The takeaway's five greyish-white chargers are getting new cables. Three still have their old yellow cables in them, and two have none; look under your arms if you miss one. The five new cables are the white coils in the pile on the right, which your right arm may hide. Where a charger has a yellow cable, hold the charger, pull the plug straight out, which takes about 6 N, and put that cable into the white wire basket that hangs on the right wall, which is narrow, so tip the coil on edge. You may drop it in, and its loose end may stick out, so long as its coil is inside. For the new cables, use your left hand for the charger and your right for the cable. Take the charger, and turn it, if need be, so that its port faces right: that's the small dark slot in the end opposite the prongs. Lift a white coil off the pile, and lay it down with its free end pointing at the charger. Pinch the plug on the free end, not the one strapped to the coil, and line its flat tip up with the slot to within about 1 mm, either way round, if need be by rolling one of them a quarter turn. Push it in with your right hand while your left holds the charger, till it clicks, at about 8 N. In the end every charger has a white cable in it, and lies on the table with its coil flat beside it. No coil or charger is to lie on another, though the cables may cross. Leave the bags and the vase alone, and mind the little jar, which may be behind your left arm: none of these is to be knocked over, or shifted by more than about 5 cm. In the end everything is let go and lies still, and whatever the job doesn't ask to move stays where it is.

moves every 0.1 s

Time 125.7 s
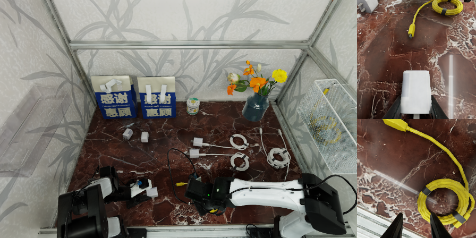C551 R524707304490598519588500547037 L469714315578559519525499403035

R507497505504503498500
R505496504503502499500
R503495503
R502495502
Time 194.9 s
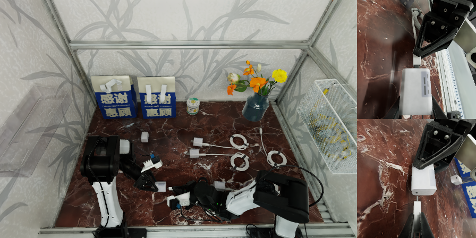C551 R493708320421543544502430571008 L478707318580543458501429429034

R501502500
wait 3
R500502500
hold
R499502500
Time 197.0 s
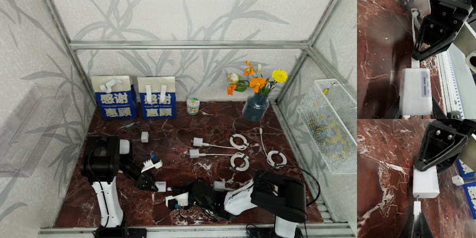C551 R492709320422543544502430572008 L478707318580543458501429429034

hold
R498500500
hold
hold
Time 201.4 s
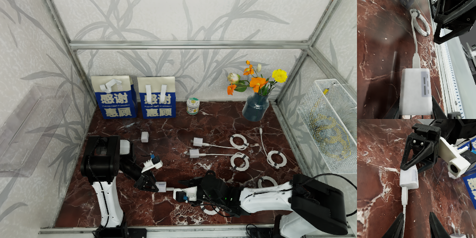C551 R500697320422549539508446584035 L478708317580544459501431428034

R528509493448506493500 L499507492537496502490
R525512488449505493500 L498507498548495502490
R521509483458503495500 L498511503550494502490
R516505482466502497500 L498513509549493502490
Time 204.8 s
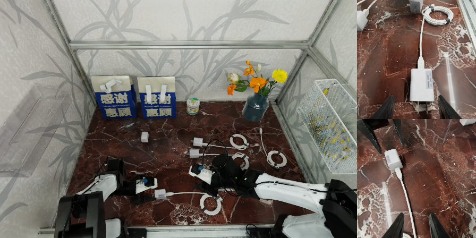C551 R519696324433569526537501593035 L474707316580559511512503401058

R586505540492558493500 L484471514493489509514
R591510539490561491500 L483480532487478515514
R593513537489562491500 L481488556483465521508
R595514535488562492500 L478494572482455525500
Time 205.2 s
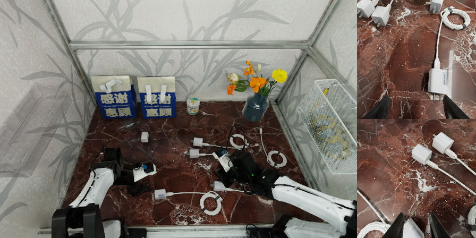C551 R545695338461575554583503556035 L471699326569570518528497404071

R595512533489563494500 L474498585481448527500
R592507533490563496500 L471501591480444528500
R588503533491562497500 L468503595479441527500
R587505532491562498500 L468503593479441525500
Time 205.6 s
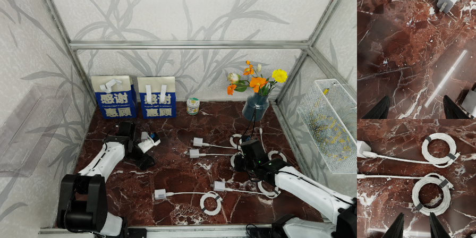C551 R572697351500582558600503495035 L467698353538589524569490428071

R586506529491561499500 L468505587477442523500
R585507526492561500500 L469507579474443521500
R584507524492561501500 L471509568473447518500
R583507522492561501500 L474512555472450517500
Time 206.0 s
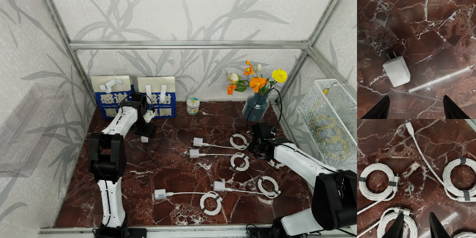C551 R598698363530586541578503437035 L462699386512598516596492473071

R578510518492558501500 L479519525477463513500
R573513513492554501500 L484525500482475511500
R553520500492538500500 L487519480486485508500
R535526491493524498500 L490509489493491507500
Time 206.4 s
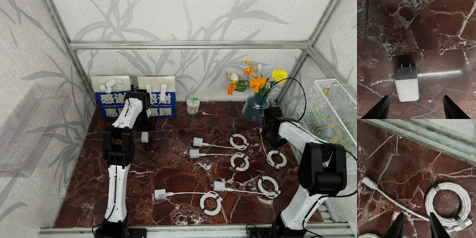C551 R620702373541589520538504407035 L459705390505600501600495497071

R517520484493512497500 L492504498498494506500
R507513487494506497500 L493504501499496506500
R506509487494504497500 L493504502500497505500
R506508488494503496500 L494504503500498505500
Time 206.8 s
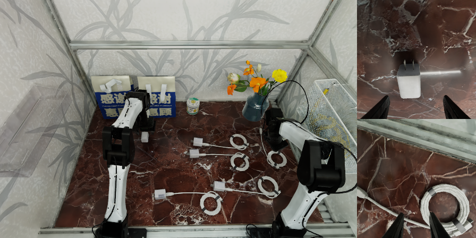C551 R622704372542589517532503405035 L458705389503600500600497500071

R505507488494502496500 L495504503500498504500
R505508488494502496500 L497504502500499503500
R504507489495502497500 L498502501
R503506491496501498500
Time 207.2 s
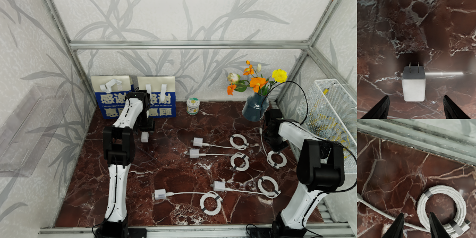C551 R623705370544589514530500405035 L457706390500600499600500501071

R502504493497500499500
R501502497
R500500499
hold
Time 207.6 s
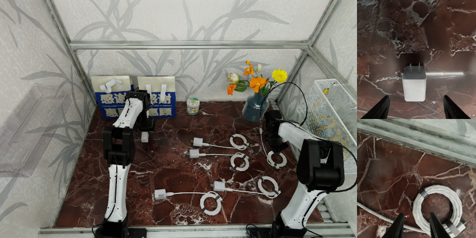C551 R623706369545589512530498405035 L457706390499600500600501501071

hold
R499512500501500501500 L499512499
R499523500502501502500 L498524499501500499500
R499528501 L498528498
R499525505503501501500 L499522501
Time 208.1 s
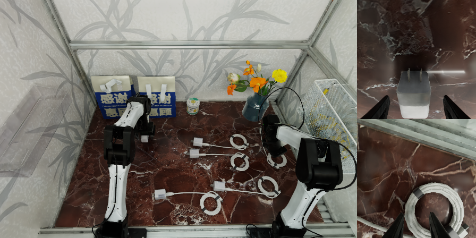C551 R623713366545589509530495405035 L457713387499600496600501501071

R498516510505500501500 L500506508505500499500
R498511510505500501500 L500500508505500499500
R499506508504500501500 L500498504503500499500
R499502507504500501500 L499498501
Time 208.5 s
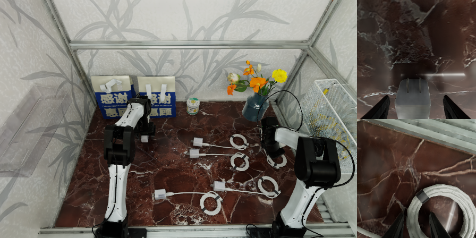C551 R623716368545589511530497405035 L457715389499600499600501501071

R498502505503500502500 L499498500
R498502504 L499498500
R498502503 L499497500
R497502503 L499497500
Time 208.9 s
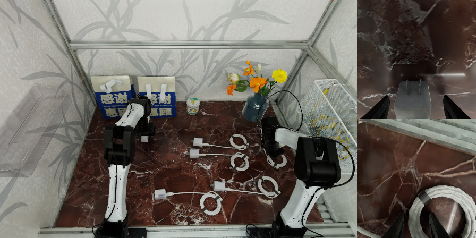C551 R623716368545588512530498405035 L457716389499600499600501501071

R497502502 L499496500
R497502501 L499495501
R498502501 L499493501
R498502500 L499493502
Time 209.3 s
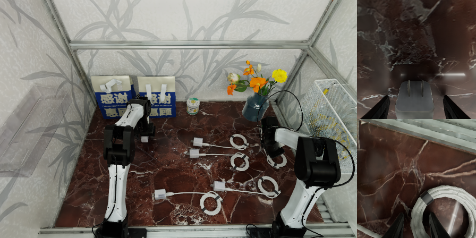C551 R623716369545589513530499405035 L456716389499600499600501501071

R498502499 L500494501
R498502499 L500496501
R498502499
R498501499
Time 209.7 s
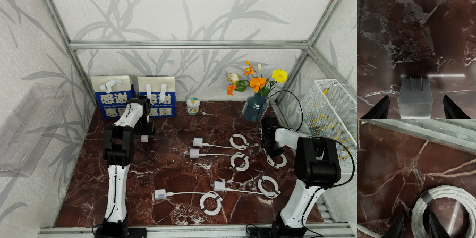C551 R623716369544589513530499405035 L456714389500600500600500501071

R499501499
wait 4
R499501500500500500464 L500501500500500500460
R499501500500500500464 L500501500500500500460
R499501499499500500483 L500501500500500500460
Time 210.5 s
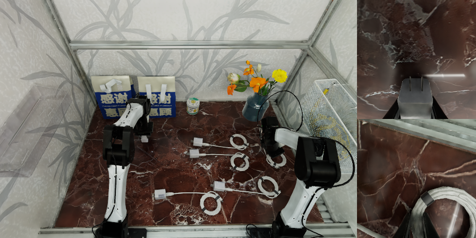C551 R623716369544589514530500405017 L456714389500600500600500501034

R500501499499500500483 L500501500500500500467
R500501499499501500483 L500501500500500500467
L500501500500500500467
hold
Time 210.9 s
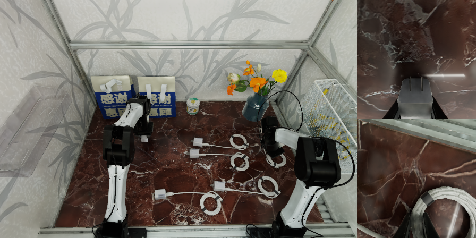C551 R623716369544589514530500405017 L456714389500600500600500501034

hold
hold
hold
R500489499
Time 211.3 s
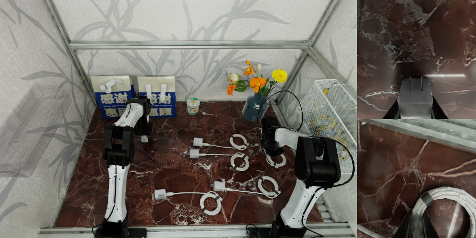C551 R623716369544589513529500404017 L456714389500600500600500501034

R500477499
R496458502503496493490 L501486499
R493438509509493486490 L501471498500499500490
R486414519518486472490 L509465481500483500490
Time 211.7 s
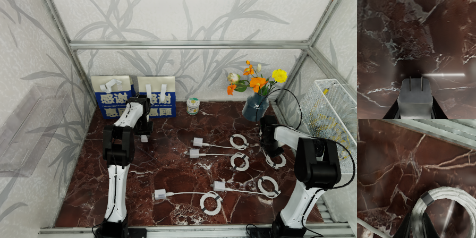C551 R619711368544589512533497406017 L456712389499600500600501503034

R482395526526481461490 L516464465500468500490
R478389525527479457490 L524474446499452500490
R478391522526479457490 L531482442501443500490
R468399513518480469490 L533493444502438500490
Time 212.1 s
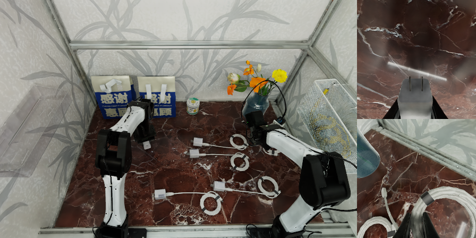C551 R606687374561567543557500418017 L463705371498600497591503541034

R458406503509480480490 L532499448503434500490
R444419491497481497490 L530501451503432500490
R437430481487481509490 L530502451503431500490
R432450469479480515490 L526507458503438500490
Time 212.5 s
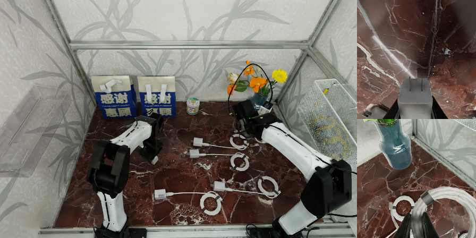C551 R585665374549568555575499434017 L471706353498600497552504585034

R428475461473478516490 L522512465502446500490
R424497456473474512490 L514518482502462500490
R422503457477471510490 L508521494502475500490
R422502460486468507490 L504518502502486499490
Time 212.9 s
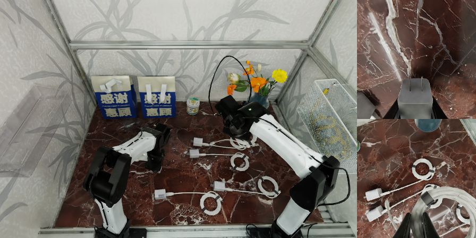C551 R559665363525587542591494458017 L475711346498600498520503598034

R421499467493466506490 L504515503501492500490
R420500473499464504490 L503510501500495500490
R418502479504462504490 L502508499499497501490
R416503483507461504490 L501508496497498501490
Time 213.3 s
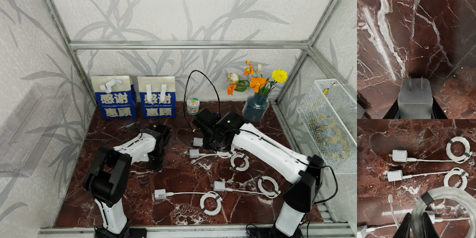C551 R534671350507592538600495494017 L476712347500600501516499599034

R414503486509461505490 L500507495497498501490
R428518489509464505490 L500507495497499502490
R442532493509467505490 L500507494496499502490
R477541501510478505490 L500506495496499501525
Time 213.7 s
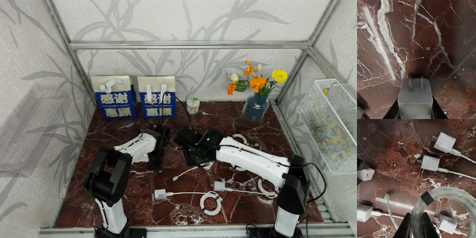C551 R516685342495593535596494528017 L476713347500600500515500599034

R499541509511487507490 L499505496497499501525
R514531514512493509490 L500501497498500501523
R516513519514495513490 L500500497
R515501525516496515490 L500487497
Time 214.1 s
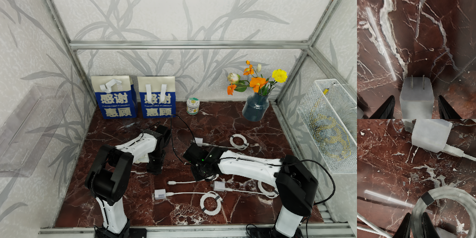C551 R527707338496595531593492535017 L475714346499600498514502599057

R514501524516496514490 L499473499
R514501522514496512490 L499463501501507498500
R514500521514496510490 L499458502503514496500
R514498518512496508490 L498465499504530491500
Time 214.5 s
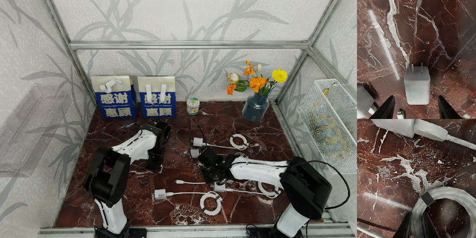C551 R536716340491594534594496535017 L476706346500600498521502598057

R510491519513496508490 L498473500504544487500
R507494516510497506490 L497482501506554485500
R504498513509497504490 L499486501507560483500
R502497510507498502490 L501488500511563482500
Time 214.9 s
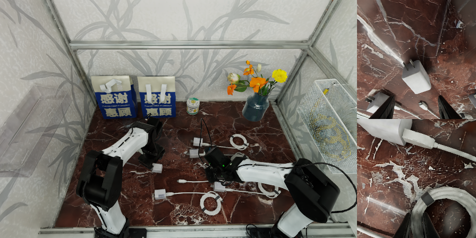C551 R538716342485591539593500536017 L475702346512599497562495578057

R502497508506498500490 L501489499513564481500
R502497507505499500521 L502490500517564480500
R502497507505499500521 L503490502520564478500
R502497507505499500518 L503490503523563477500
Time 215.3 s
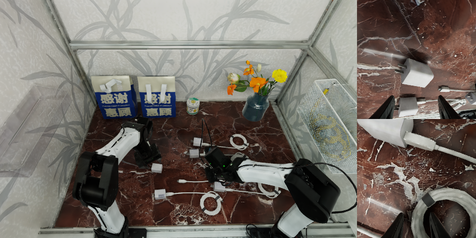C551 R538716343483590540593501536036 L473701344528596494592475531057

R503497506505499499500 L504489504526562476500
R503484505504499499500 L505490504530561475500
R503471504503500499500 L505491504532560475500
R493462499505490503491 L505493504534558475500
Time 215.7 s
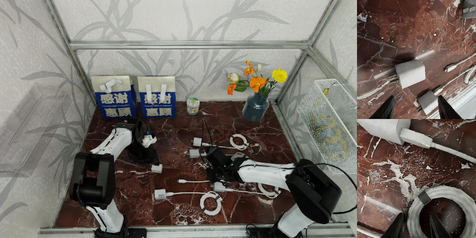C551 R540716342485591539592499538035 L472700344546589493585454473058

R479453499509479508491 L505493505536557474500
R461454496514465516494 L505496503538555474500
R451463491516455520500 L505498502539554474500
R445475487518448522500 L505497501542552474500
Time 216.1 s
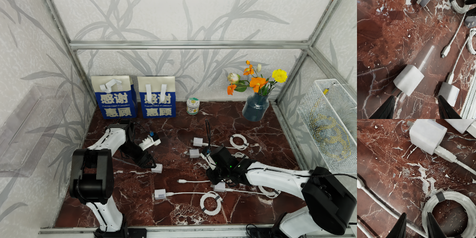C551 R533709338465586537577504564028 L471700344561579492547456424058

R441478487519444524500 L505496501544550473500
R438477489520445526500 L505496501543546474500
R438479490520447527500 L505497500540542475500
R447484491517458523500 L505502500532531480500
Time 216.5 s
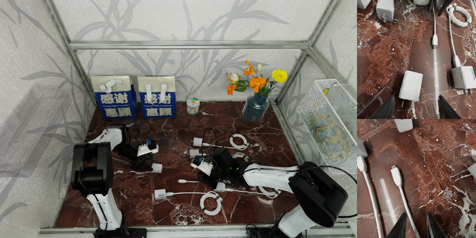C551 R520712334437575519537508592028 L470703343572568488502481402058

R456487494515468519500 L505505502524522484500
R467481499512480516500 L504501504517512488500
R475477502510488513500 L504498503511507491500
R481475505509493511500 L503495504508503493500
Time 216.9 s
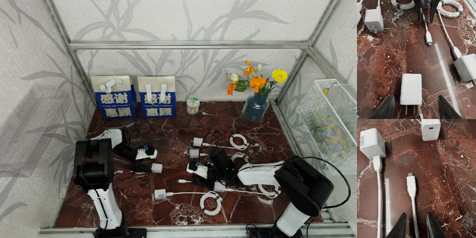C551 R515713332428568511520505598028 L470705343575564486486494401058

R484477505507495509500 L503495504506501494500
R486479505506496508500 L503495504504500494500
R487480504505497507500 L503495503503499495500
R489482505504497506500 L502497502502499496500
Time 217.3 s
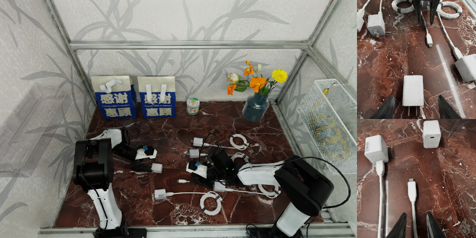C551 R513711332425565511517503598028 L471704344577562487485498401058

R491484504504498505500 L501498502502499497500
R493487504503499503500
R496492502
R498495500
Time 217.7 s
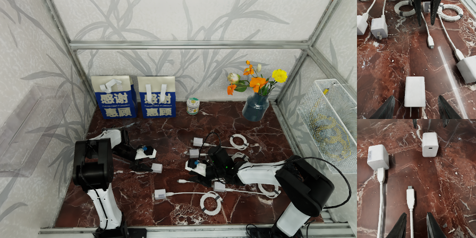C551 R511708333423562511516501599028 L471704344579561488486500401058

R499497499
hold
hold
R502502500
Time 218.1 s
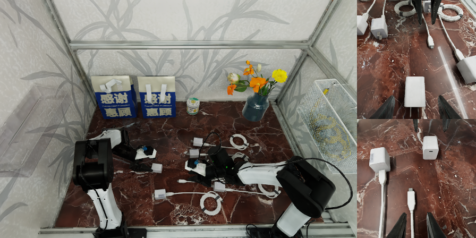C551 R511707333422562512515501599028 L471704344579561488486500401058

R502502500
R502502500
R501502500
hold
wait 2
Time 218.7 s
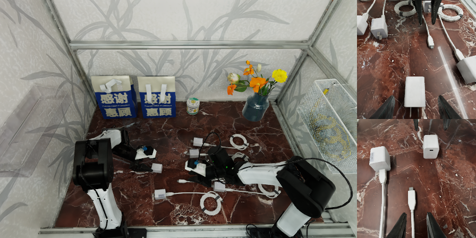C551 R511708333423562511515501599028 L471704344579561488486500401058

R490506498500496500500 L501513501500501501514
R480510494500492501500 L503525502500501501514
R478518493500491501500 L503529502499501501508
R483527493500492500500 L502528502
